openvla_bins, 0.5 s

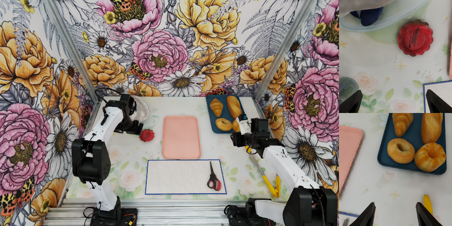R 351 119 873, -11 -2 99, 99 -14 11, 59. L -204 104 895, 3 52 85, 99 11 -10, 92. Camera 886, -1 -65 -76

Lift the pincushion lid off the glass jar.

128 128 128 128 128 128 163 81 143 96 138 106 97 255
